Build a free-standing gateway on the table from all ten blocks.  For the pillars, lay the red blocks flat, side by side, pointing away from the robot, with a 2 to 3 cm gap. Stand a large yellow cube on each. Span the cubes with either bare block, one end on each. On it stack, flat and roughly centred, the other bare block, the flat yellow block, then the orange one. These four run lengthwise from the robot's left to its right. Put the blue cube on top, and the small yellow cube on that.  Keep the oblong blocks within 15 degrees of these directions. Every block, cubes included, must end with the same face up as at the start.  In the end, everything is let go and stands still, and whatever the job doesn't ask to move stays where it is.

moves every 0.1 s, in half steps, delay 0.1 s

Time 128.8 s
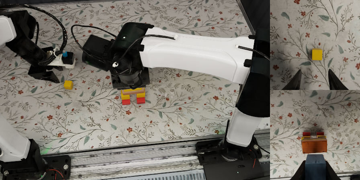C562 R498642331504595531599493509030 L432661347533594497492499400049

R497478514503494512500
R499486512501496510500
R501490510501496510500
R501494510501496510500
R501492510501496510500
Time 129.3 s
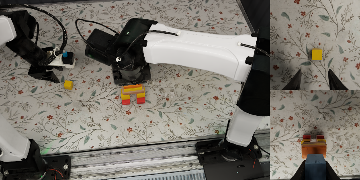C562 R498643334502595531599494511030 L432661347533594497492499400049

R498484506503496512500
R494478504503498512500
R494476500503498512500
R496476500503498512500
R496476500503498512500
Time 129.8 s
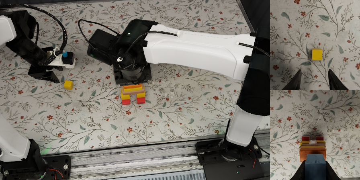C562 R499644335501595531599495512030 L432661347533594497492499400049

R496478500501498510500
R498486500
R498498502
hold
hold
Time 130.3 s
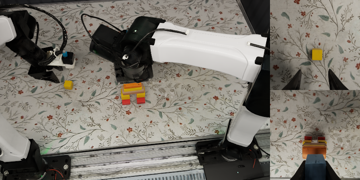C562 R498641335496595532599499513030 L432661347533594497492499400049

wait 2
R500510502 L510510495500502500500
R498518504 L521520490
R500524504 L523536490500502502500
R500524502 L525540492
R498522502 L518536501
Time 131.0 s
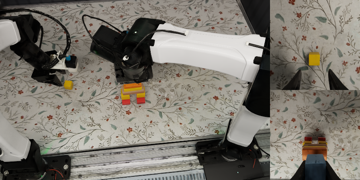C562 R498643335496595532599500513030 L434665345533594495491498400049

R498518502 L512532505
R498516502 L507530507
R500516500 L506528504
R500516500 L506530502
R500516500 L506532498
